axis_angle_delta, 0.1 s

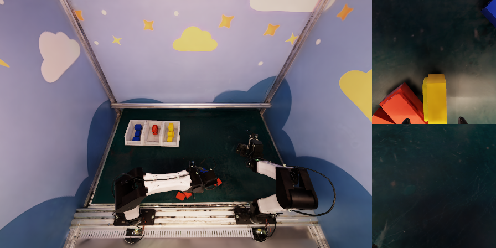R 369 -350 63, 76 -20 -62, -27 -96 -1, 97. L 137 14 68, 27 2 -96, -1 -100 -2, 40. Camera -113 48 908, 63 -1 -78, -1 -100 0

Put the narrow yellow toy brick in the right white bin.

right position: 0.0 0.0 0.0; rotation: 0.38 -0.88 -0.27 0.1
left position: 0.7 -0.3 -1.7; rotation: -0.63 -0.19 0.75 1.6; gripper: 3.9
